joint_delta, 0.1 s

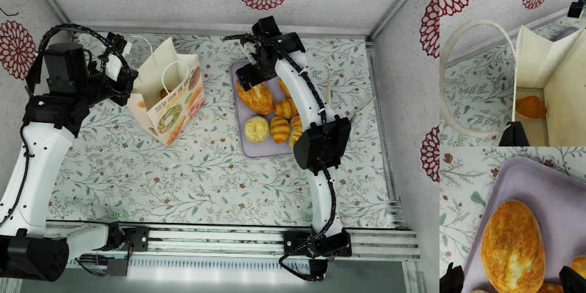R joints 19 143 140 -74 -4 -9, 506 -111 108, 25 15 -96, 50 -86 -1, 92. L joints -3 82 76 -35 21 18, 402 222 275, 69 -41 -60, -52 -85 -2, 2. Camera 35 1 874, 29 0 -96, 2 -100 1

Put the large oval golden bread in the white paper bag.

R502532484547497486501 L500500500500500500498
